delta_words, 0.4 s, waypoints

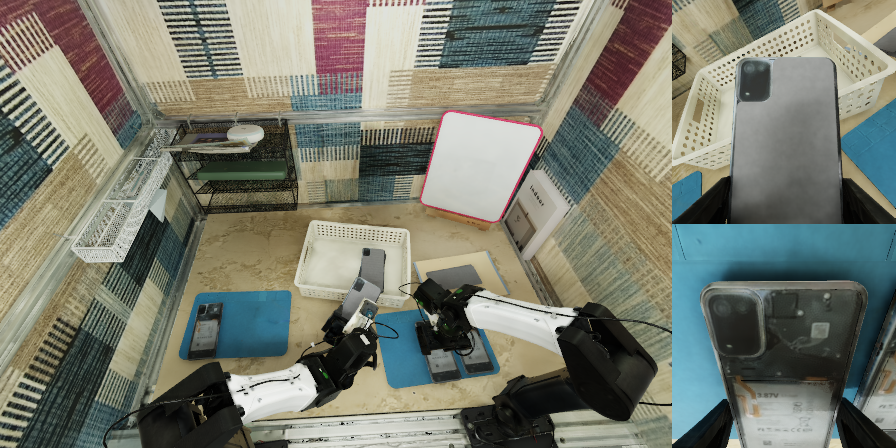R 252 849 289, 1 100 -2, 99 0 14, 76. L 27 754 333, 18 46 87, 86 35 -36, 76. Camera 879, -2 76 65, 100 2 0

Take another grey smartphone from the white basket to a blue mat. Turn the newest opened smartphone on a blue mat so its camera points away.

R left 1 up 2 away 3 tipaway 1 cw 1 close 16 L right 2 up 2 tipaway 0 close 17
